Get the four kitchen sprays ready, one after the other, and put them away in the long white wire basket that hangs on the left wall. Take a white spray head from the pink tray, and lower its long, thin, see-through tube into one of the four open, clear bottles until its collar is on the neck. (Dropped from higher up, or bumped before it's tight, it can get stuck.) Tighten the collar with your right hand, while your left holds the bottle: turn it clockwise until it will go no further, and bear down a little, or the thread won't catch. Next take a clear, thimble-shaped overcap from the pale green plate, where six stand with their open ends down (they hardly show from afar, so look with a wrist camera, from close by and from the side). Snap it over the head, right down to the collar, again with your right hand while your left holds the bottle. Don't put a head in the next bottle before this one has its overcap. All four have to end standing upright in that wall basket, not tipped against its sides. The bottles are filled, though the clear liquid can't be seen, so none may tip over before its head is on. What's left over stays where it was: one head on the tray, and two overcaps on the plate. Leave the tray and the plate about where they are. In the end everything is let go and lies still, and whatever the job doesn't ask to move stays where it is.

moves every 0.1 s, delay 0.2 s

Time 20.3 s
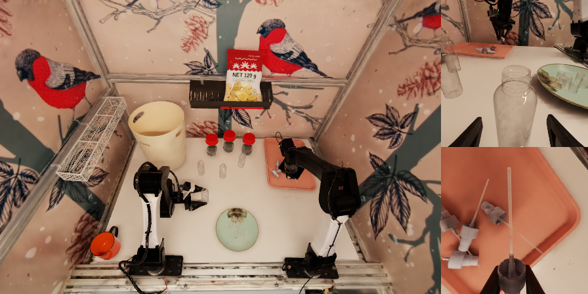C549 R594710388534591522572489432025 L487718360599505508509497400067

R472457492497506527490
R470458489496506529490
R468460486494507529490
R468462485493507529490 L500500500500500500460
R467464485492507529490 L500500500500500500460
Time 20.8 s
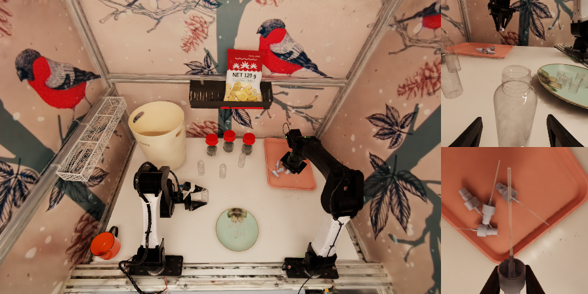C549 R588699388513598516569503427025 L487718360599505508509497400067

R467468485491507529490 L500500500500500500466
R467472485489507529490 L500500500500500500479
R466477485488508529490 L500500500500500500479
R464480485488508529490 L500500500500500500479
R464481485488508529490 L502493500
